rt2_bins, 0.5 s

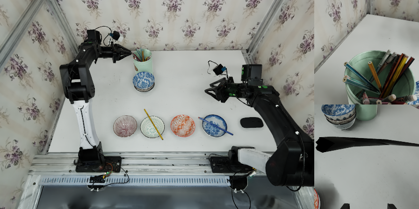R 293 -200 188, 52 62 -58, 76 -65 -1, 37. L 544 190 176, 28 -92 -27, -96 -29 3, 10. Camera -179 29 818, 52 1 -85, 0 -100 -1

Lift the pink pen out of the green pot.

0 128 128 128 128 128 128 150 129 121 125 126 129 129 228
